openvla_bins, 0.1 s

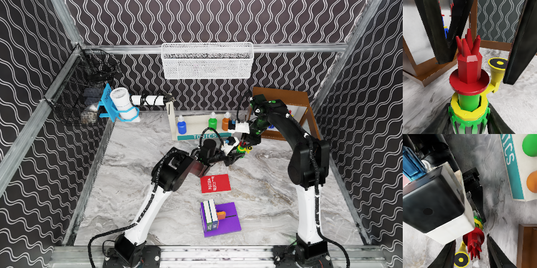R 192 35 956, -35 54 77, 15 -78 61, 39. L 186 82 1018, 94 -17 30, 32 74 -59, 44. Camera 888, -1 -62 -78

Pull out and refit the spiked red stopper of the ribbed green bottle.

128 127 127 129 128 128 91 128 128 128 128 128 128 89
